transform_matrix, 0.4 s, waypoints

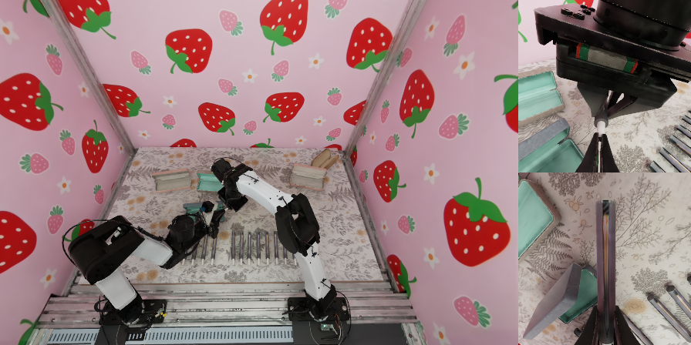R 351 2 102, 20 14 -97, -66 -71 -24, 14. L 313 36 104, 75 -63 -20, -64 -77 0, 3. Camera -148 -78 893, 65 -3 -76, -2 -100 3
right matrix: 0.728 -0.657 0.195 0.351 -0.684 -0.715 0.144 0.002 0.045 -0.238 -0.970 0.102; gripper: 0.014
left matrix: 0.155 -0.641 0.752 0.313 -0.125 -0.767 -0.629 0.036 0.980 0.004 -0.199 0.104; gripper: 0.003

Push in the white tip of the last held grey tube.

right matrix: 0.730 -0.659 0.183 0.349 -0.683 -0.713 0.159 0.004 0.026 -0.241 -0.970 0.105; gripper: 0.000
left matrix: 0.156 -0.650 0.744 0.279 -0.128 -0.760 -0.637 0.089 0.980 0.004 -0.201 0.113; gripper: 0.004
